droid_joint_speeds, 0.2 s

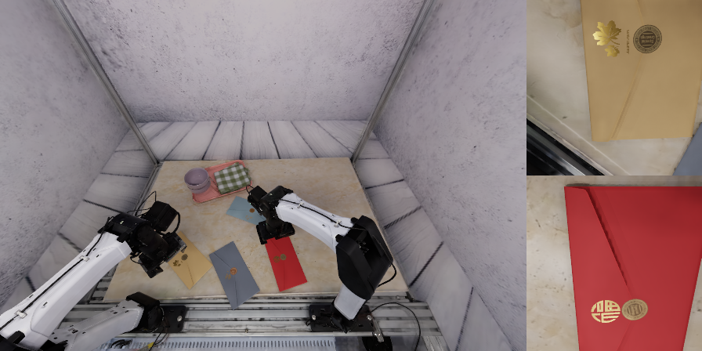R joints 43 100 78 -70 2 25, 235 -99 116, 1 -5 -100, 29 -96 5, 72. L joints -19 63 52 -77 1 -67, 151 252 139, 2 -2 -100, 75 -66 3, 72. Camera -61 -59 802, 66 0 -75, 0 -100 -1

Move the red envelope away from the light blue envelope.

[0.02, 0.13, -0.36, 0.49, 0.00, 0.03, 0.17, 0.00, 0.00, 0.00, 0.00, 0.00, 0.00, 0.17]
